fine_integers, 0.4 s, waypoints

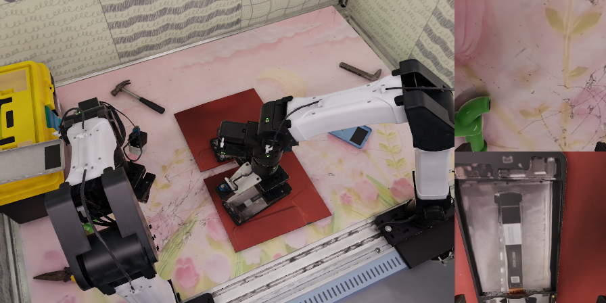R 203 11 53, 4 2 -100, 99 16 4, 91. L 287 301 85, -4 1 -100, -66 -75 2, 89. Camera -122 236 837, 47 -21 -86, -40 -92 0
20319,1122,5275,20269,23797,663,9060,28682,30122,8480,29370,-10993,-600,8920

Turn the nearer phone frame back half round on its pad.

19564,511,4919,20170,23999,-85,9060,29030,30117,8566,29417,-11004,-402,9060
